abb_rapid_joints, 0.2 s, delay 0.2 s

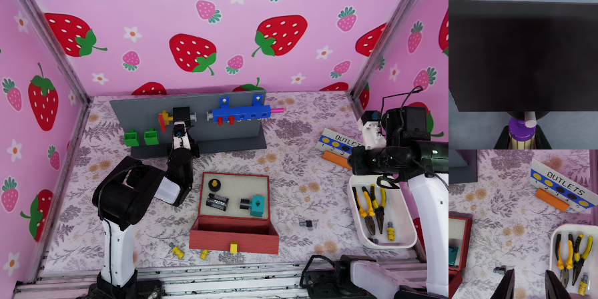R joints -6 65 78 -74 -2 -6, 256 -327 264, 50 -1 -86, -1 -100 0, 32. L joints -28 120 46 69 -31 -3, 480 147 112, 99 5 -10, 5 -100 0, 19. Camera -90 42 874, 55 -4 -84, -5 -100 1
T_ROB_R: MoveAbsJ [-5.9,65.2,77.9,-74.1,-2.3,-5.8], vmax, fine, tool0;
T_ROB_R: g_MoveTo 31.6;
T_ROB_L: MoveAbsJ [-28.1,119.8,46.4,69.0,-30.7,-3.0], vmax, fine, tool0;
T_ROB_L: g_MoveTo 18.9;

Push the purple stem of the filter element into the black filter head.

T_ROB_R: g_MoveTo 32.4;
T_ROB_L: MoveAbsJ [-28.3,118.7,46.7,67.9,-30.5,-2.9], vmax, fine, tool0;
T_ROB_L: g_MoveTo 0.0;
